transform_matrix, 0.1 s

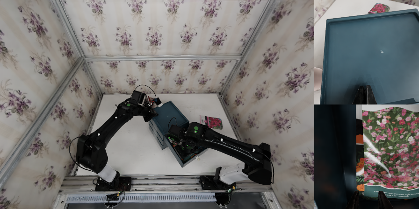R 113 -91 192, 4 1 -100, 49 -87 1, 24. L 341 52 233, 27 -69 -67, -93 -36 -1, 0. Camera -133 49 889, 65 0 -76, -1 -100 0
right matrix: 0.870 0.491 0.043 0.113 0.491 -0.871 0.013 -0.091 0.044 0.010 -0.999 0.192; gripper: 0.024
left matrix: 0.235 -0.933 0.273 0.341 -0.627 -0.360 -0.690 0.052 0.742 -0.009 -0.670 0.233; gripper: 0.000

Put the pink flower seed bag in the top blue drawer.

right matrix: 0.868 0.493 0.064 0.119 0.490 -0.870 0.050 -0.098 0.080 -0.012 -0.997 0.230; gripper: 0.025
left matrix: 0.276 -0.926 0.256 0.338 -0.654 -0.376 -0.657 0.056 0.705 0.014 -0.709 0.219
